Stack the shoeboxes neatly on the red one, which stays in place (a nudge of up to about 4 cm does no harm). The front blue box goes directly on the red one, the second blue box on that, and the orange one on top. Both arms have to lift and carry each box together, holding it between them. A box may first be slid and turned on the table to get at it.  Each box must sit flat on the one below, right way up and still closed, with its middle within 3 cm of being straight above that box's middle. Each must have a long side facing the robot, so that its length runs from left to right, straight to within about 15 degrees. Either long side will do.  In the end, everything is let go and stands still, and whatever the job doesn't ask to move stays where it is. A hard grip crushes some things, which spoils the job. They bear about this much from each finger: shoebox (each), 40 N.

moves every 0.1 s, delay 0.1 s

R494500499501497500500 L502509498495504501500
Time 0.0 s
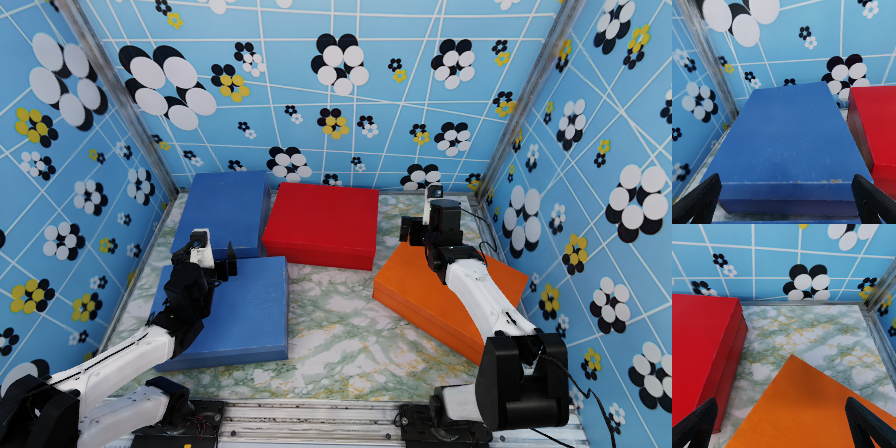C551 R557666386503554584600500496094 L418667369486515598598516512095

R488499497501494500500 L505517495490508503500
R476500492502489500487 L502522489485512503487
R466499488504484500487 L498522484482515503487
R456497484505480501480 L493520480480516503480
R454493482506479501486 L495520478479518502486
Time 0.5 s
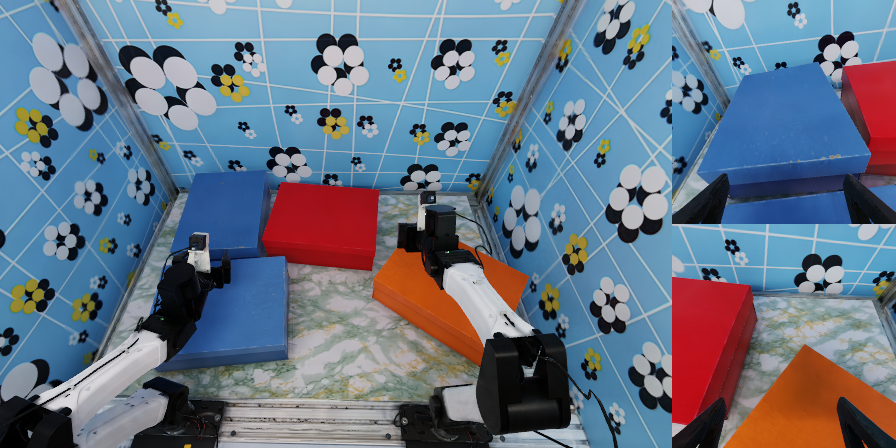C551 R551670383496556582600500505079 L416671366493527596598519502080

R461489487507482501492 L500516482482517502492
R461490486507482501484 L500512482484518501484
R460493485507482502485 L499509481485518501484
R458494483506482502492 L495505480487517500491
R456494482506481502484 L495501480488517501484
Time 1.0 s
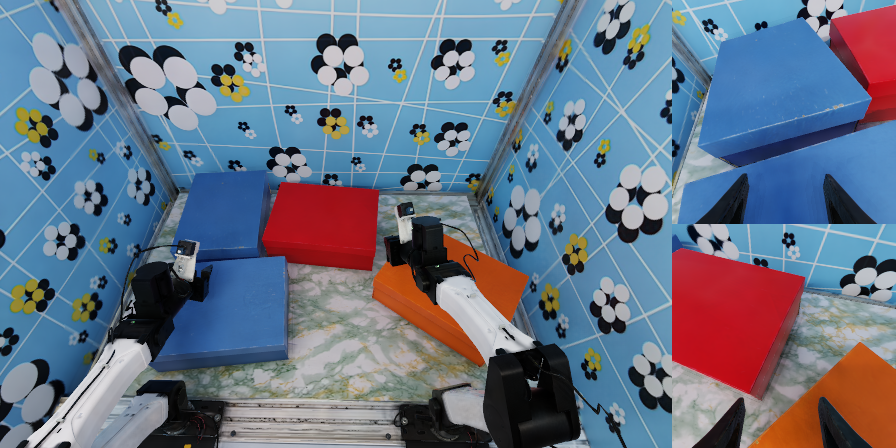C551 R536672376477555580596501526054 L410677359505547588597518485054

R456493482507481502484 L494500480488517501484
R458493482507482502491 L495500482488516501491
R458494482506481502486 L494501481488516501486
R457493482507481503486 L493503480487516501486
R462492484507483503492 L494503482489515501492
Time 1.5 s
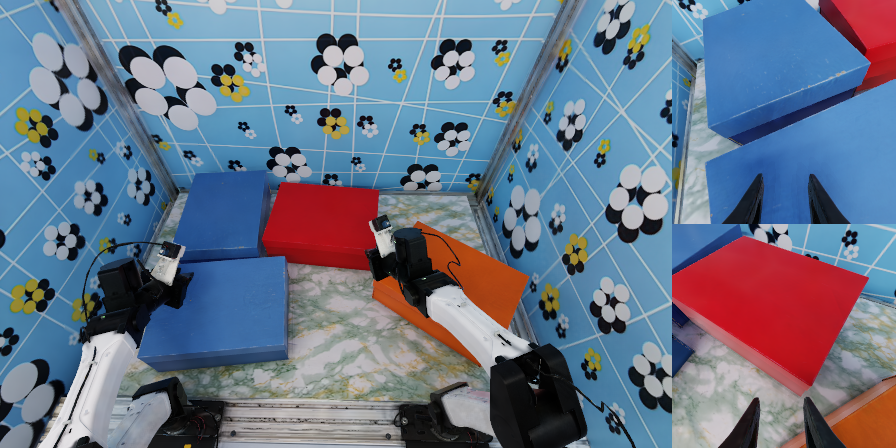C551 R519675368458553573587501549025 L401678352514561578594516470026

R461494483506482503485 L494503481488515501485
R459494482506481503486 L494503480488516501485
R458495482506481503492 L492502480488515501492
R456501480504481502495 L491503479487515501495
R456504480503480502495 L490504477486515502495
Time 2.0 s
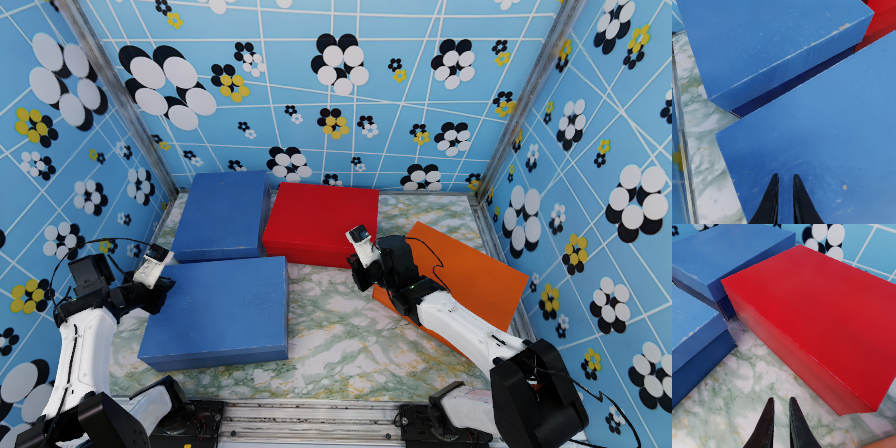C551 R506675362443550565576501565009 L394680347520573565590513458010

R458504481503481502500 L489504478486514502500
R458503480504481502496 L489504478486513501496
R457502479504480502500 L488504477485513501500
R458500479504481503500 L488504477485512501500
R459500480504481503500 L487504477485512501500
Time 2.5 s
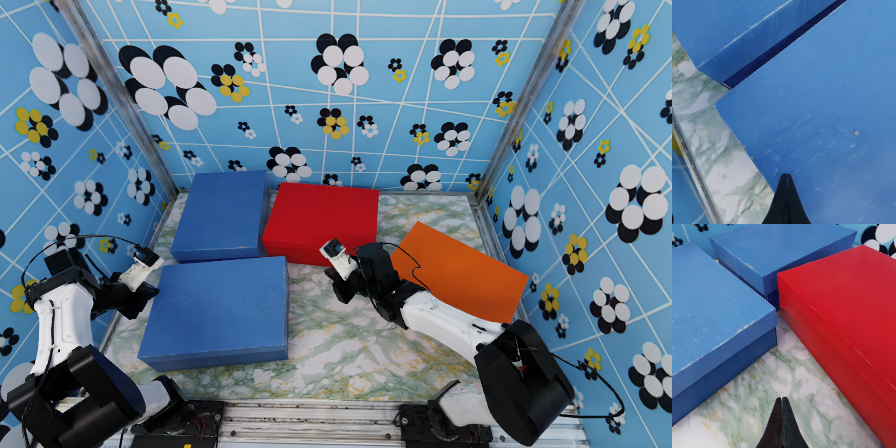C551 R491680354430551551560501580000 L386681341524584549583508445000

R461497483504483503500 L488504478486511500500
R463494486504484504500 L490503480487509500500
R468490490505487504500 L493502483489508499500
R473487493505489505500 L496501485490506499500
R476487494504490504500 L496500487492504498500
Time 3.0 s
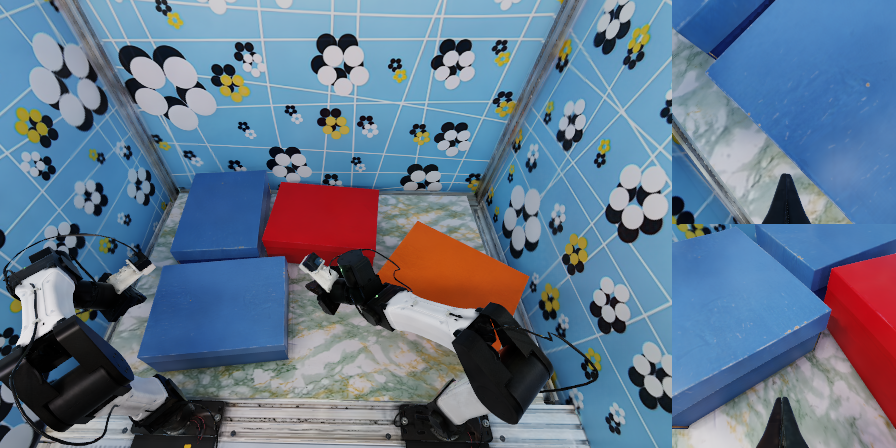C551 R480685347423552537545502589000 L379683337526590535577503436000

R478488495504491504500 L497500489493503498500
R480489496503492504500 L498500490494502498500
R482491496503493503500 L499499491494502498500
R484490497503494503500 L500499492495502497500
R484490498503495503500 L499498495496500497500
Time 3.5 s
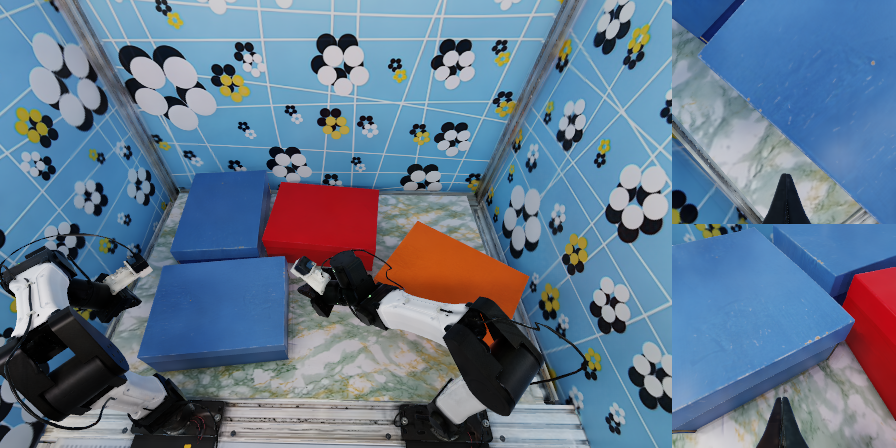C551 R475686345421552532538502592000 L376684336525592529575500434000

R485491498502496503500 L498498497497499497500
R485492499502496503500 L499497497498499497500
R488491500502497503500 L500497497498499497500
R489489501502497503500 L502497496498499497500
R490488501503497504500 L503498496498499497500
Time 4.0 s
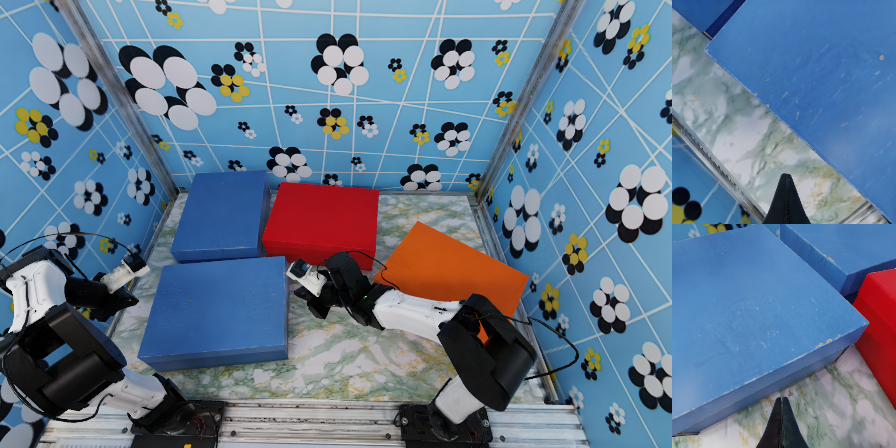C551 R473687344420552530536502593000 L375684336525593528575500434000

R491488501503497504500 L503498496498499496500
R491489501502497503500 L503498496498499496500
R491490501502497503500 L503498496498500497500
R492491500502498503500 L504498497
R495494499 L504499498
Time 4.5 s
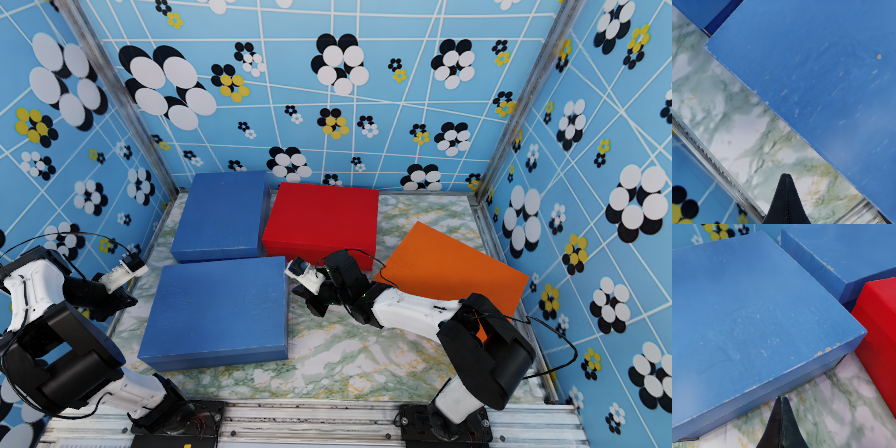C551 R472685345419550530535502594000 L375684335526593527575498434000

R498497499 L502499499
hold
hold
hold
hold
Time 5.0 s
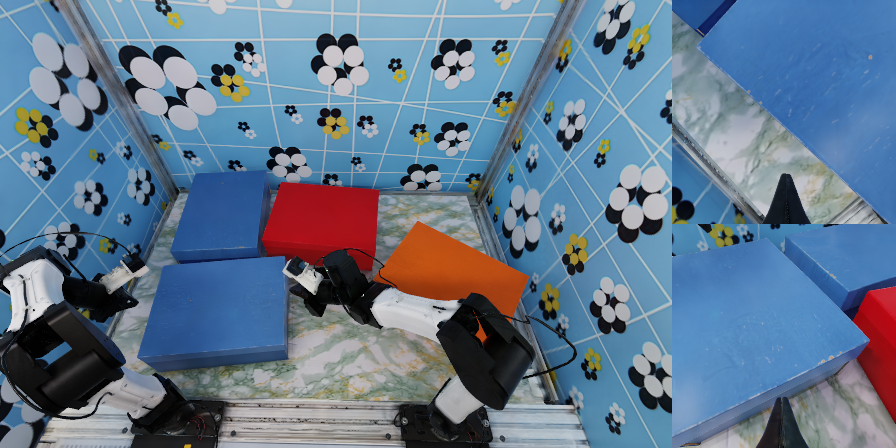C551 R471684345418549529534501594000 L375683335527593526575496434000

R498502503502501502500 L497505504502500501500
R496503505505501505500 L494509507503500503500
R496519505505501505500 L493517508504500503500
R498537502504501503500 L495526506503500502500
R501549499 L497531504
R502549498500501500500 L497531505
